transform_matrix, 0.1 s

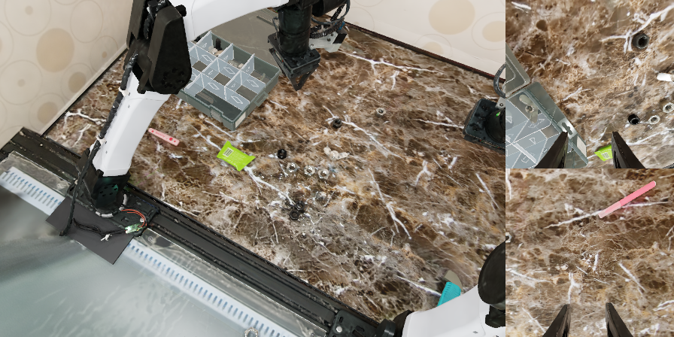R 416 -303 147, 41 0 -91, 1 -100 0, 31. L 398 76 123, 3 -7 -100, -58 -81 4, 40. Camera -93 -93 696, 40 22 -89, 48 -88 0
right matrix: 0.910 0.007 0.415 0.416 0.008 -1.000 -0.001 -0.303 0.415 0.005 -0.910 0.147; gripper: 0.031
left matrix: 0.814 -0.580 0.034 0.398 -0.577 -0.814 -0.070 0.076 0.068 0.037 -0.997 0.123; gripper: 0.040

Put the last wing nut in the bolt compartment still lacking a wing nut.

right matrix: 0.910 0.007 0.414 0.416 0.008 -1.000 0.000 -0.302 0.414 0.004 -0.910 0.147
left matrix: 0.499 -0.866 0.036 0.369 -0.858 -0.499 -0.119 0.011 0.121 0.029 -0.992 0.106; gripper: 0.043
